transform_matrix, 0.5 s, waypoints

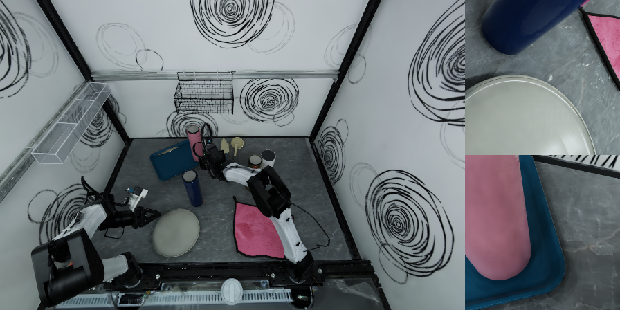R 510 41 112, 79 27 -54, 32 -95 0, 84. L 203 242 124, 34 -80 -50, -50 -60 62, 24. Camera -133 -56 881, 65 -2 -76, -2 -100 0
right matrix: 0.515 0.322 0.795 0.510 0.174 -0.947 0.271 0.041 0.839 -0.001 -0.544 0.112; gripper: 0.084
left matrix: 0.798 -0.499 0.337 0.203 -0.040 -0.602 -0.797 0.242 0.601 0.623 -0.500 0.124; gripper: 0.024

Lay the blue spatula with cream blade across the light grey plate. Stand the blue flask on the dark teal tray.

right matrix: 0.750 0.166 0.641 0.490 0.126 -0.986 0.108 -0.018 0.650 0.000 -0.760 0.095
left matrix: 0.504 -0.672 0.543 0.241 -0.148 -0.687 -0.712 0.203 0.851 0.278 -0.446 0.175
